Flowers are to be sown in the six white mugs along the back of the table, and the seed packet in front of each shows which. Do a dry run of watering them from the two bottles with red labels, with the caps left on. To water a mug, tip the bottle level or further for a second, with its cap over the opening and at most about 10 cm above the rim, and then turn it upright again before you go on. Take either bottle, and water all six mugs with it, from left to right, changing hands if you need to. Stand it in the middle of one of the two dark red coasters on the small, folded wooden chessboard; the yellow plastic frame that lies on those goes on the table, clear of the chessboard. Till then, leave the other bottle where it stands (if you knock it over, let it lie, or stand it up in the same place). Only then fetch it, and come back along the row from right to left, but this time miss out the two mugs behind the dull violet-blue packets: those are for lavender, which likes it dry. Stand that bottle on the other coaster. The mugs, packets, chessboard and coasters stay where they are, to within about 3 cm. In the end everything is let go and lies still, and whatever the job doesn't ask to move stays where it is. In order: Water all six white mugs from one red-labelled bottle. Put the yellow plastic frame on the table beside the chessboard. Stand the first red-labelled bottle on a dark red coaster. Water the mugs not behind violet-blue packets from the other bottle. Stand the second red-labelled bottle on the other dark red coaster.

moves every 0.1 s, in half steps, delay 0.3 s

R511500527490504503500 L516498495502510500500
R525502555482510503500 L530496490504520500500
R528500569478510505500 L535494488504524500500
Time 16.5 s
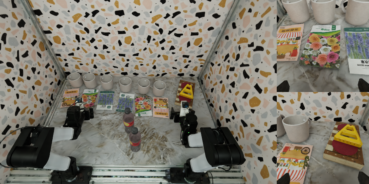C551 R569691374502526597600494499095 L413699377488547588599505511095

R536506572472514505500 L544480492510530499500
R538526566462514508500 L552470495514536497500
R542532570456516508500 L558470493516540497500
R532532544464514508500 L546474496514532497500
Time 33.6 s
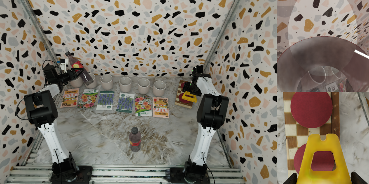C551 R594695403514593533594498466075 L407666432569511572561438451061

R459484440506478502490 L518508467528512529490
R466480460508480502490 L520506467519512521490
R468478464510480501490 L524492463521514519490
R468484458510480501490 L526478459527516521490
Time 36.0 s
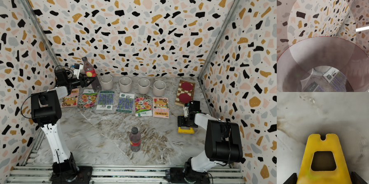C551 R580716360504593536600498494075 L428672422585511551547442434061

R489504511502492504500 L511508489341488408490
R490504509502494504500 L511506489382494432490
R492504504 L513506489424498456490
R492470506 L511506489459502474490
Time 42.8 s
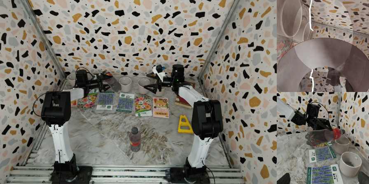C551 R512653396403515520521502598094 L460673414592511537500404529061

L500506500
L500506500
L500506500
L500506500
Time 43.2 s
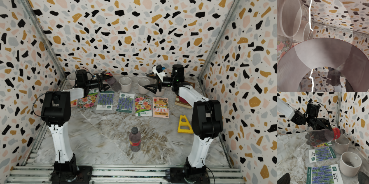C551 R512653396403515520521502598094 L460673414592511537500404529061

L500506500
L500506500
L500506500543506516490
L500504500588510533490
L500504500625514549490
L502504500645518556490
L500504500653518560490
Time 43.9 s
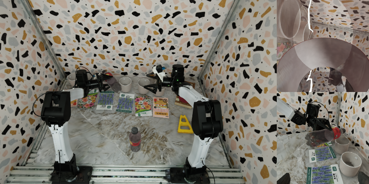C551 R512653396403515520521502598094 L460673414592511537506401515061

L500504500658518562490
L500504500662518563490
L500504500662520563490
L527504487629522547490
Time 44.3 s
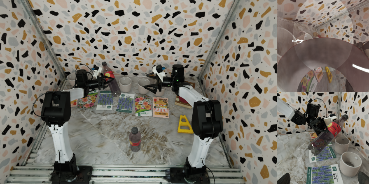C551 R512653396403515520521502598094 L460673414592511536530420448061

L555502473592524533490
L566500468559522521490
L586502463537524512490
L592502465522524507490
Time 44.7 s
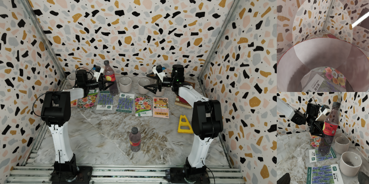C551 R512653396403515520521502598094 L461673414593512536537477410061

L588502469512520503490
L589504475498518500490
L587508479484516497490
L581516484474514495490
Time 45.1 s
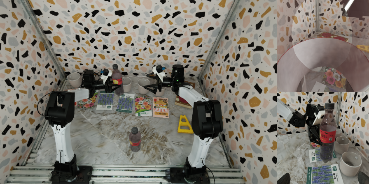C551 R512653396403515520521502598094 L475672409596511525526494404061

L563528489470510496490
L536536496425500490490
L516534501385492484490
L506526504353486480490
